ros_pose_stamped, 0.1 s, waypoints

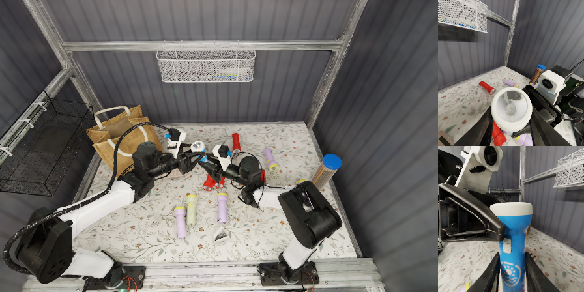R 343 -12 226, 44 89 8, 90 -44 -2, 34. L 347 7 274, 52 -85 -11, -82 -53 23, 48. Camera -124 -66 872, 64 0 -77, -2 -100 -1
right_pose: {position: {x: 0.3426, y: -0.0125, z: 0.2259}, orientation: {x: -0.580, y: -0.353, z: -0.620, w: 0.392}}
right_gripper: {position: 0.0335}
left_pose: {position: {x: 0.3468, y: 0.0066, z: 0.2744}, orientation: {x: 0.688, y: -0.287, z: 0.540, w: 0.392}}
left_gripper: {position: 0.0477}

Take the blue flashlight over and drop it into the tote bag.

right_pose: {position: {x: 0.3382, y: -0.0142, z: 0.2259}, orientation: {x: -0.579, y: -0.357, z: -0.618, w: 0.393}}
right_gripper: {position: 0.0608}
left_pose: {position: {x: 0.3464, y: 0.0090, z: 0.2743}, orientation: {x: 0.688, y: -0.284, z: 0.541, w: 0.391}}
left_gripper: {position: 0.0041}
